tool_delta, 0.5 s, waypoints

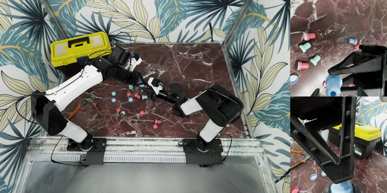R -25 708 430, -90 0 44, 44 -12 89, 24. L -43 670 430, 58 79 17, 76 -45 -47, 43. Camera 879, -2 89 46, 100 2 0

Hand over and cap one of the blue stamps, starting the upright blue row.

R498500499500499500476 L500493508502501499501
